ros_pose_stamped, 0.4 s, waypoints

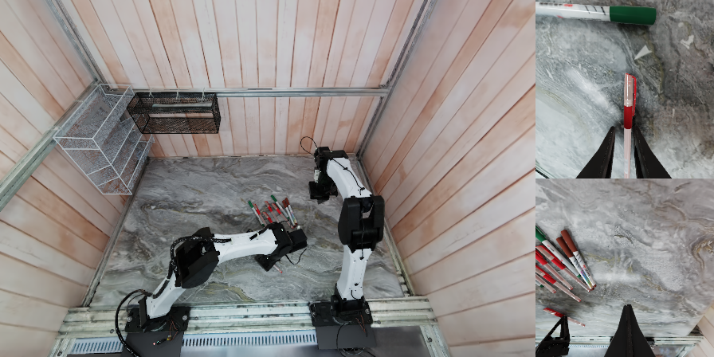R 381 -278 116, -1 1 -100, -2 -100 -1, 0. L 188 -57 19, 17 20 -96, 73 -68 -1, 25. Camera -122 -56 889, 63 -2 -78, -3 -100 0
right_pose: {position: {x: 0.3808, y: -0.2782, z: 0.1155}, orientation: {x: -1.000, y: 0.009, z: 0.007, w: 0.003}}
right_gripper: {position: 0.0000}
left_pose: {position: {x: 0.1883, y: -0.0567, z: 0.0190}, orientation: {x: -0.908, y: -0.397, z: -0.121, w: 0.058}}
left_gripper: {position: 0.0246}

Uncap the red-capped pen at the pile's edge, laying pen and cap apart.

right_pose: {position: {x: 0.3806, y: -0.2782, z: 0.1154}, orientation: {x: -1.000, y: 0.009, z: 0.007, w: 0.003}}
left_pose: {position: {x: 0.1883, y: -0.0593, z: 0.0145}, orientation: {x: -0.910, y: -0.393, z: -0.119, w: 0.057}}
left_gripper: {position: 0.0238}
